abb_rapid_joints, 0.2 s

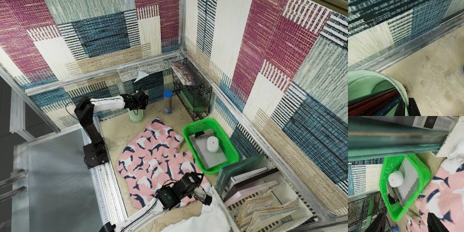R joints 11 86 72 -22 -1 79, 441 -215 233, 79 18 -59, -53 -29 -80, 53. L joints 9 91 68 -35 -33 -40, 370 454 153, 34 60 -72, 86 -51 -2, 7. Camera 199 -425 1152, 27 54 -80, 90 -44 0
T_ROB_R: MoveAbsJ [10.6,85.9,71.9,-21.7,-1.1,79.3], vmax, fine, tool0;
T_ROB_R: g_MoveTo 52.5;
T_ROB_L: MoveAbsJ [8.8,91.2,68.4,-35.3,-32.7,-40.5], vmax, fine, tool0;
T_ROB_L: g_MoveTo 6.6;

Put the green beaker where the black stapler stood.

T_ROB_R: g_MoveTo 53.0;
T_ROB_L: MoveAbsJ [8.9,91.1,68.2,-35.1,-32.7,-40.5], vmax, fine, tool0;
T_ROB_L: g_MoveTo 30.3;
